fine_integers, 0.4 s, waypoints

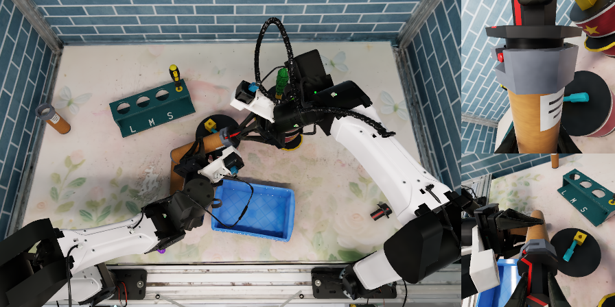R 310 -34 224, -1 80 -60, 97 -13 -19, 20. L 306 54 158, 97 -13 -21, -24 -60 -76, 37. Camera 10 -12 845, 37 1 -93, 0 -100 -1
30955,-3371,22394,-18069,-14382,-7075,1983,30552,5398,15798,-18581,10511,-16002,3734

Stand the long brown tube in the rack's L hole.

31068,-2704,21731,-18078,-14325,-6974,820,30573,5409,15883,-18602,10446,-15999,2658
